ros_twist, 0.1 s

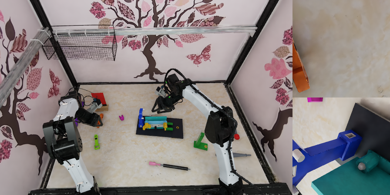R 399 -4 142, -10 66 -74, 23 -71 -66, 41. L 361 334 85, 10 -39 -92, -43 -85 31, 49. Camera -126 64 894, 64 -1 -77, -3 -100 0

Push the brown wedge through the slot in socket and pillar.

right_twist: {linear: {x: 0.000, y: 0.000, z: 0.000}, angular: {x: 0.00, y: 0.00, z: 0.00}}
right_gripper: {position: 0.040}
left_twist: {linear: {x: -0.051, y: 0.100, z: 0.004}, angular: {x: 0.27, y: 0.23, z: 0.58}}
left_gripper: {position: 0.049}
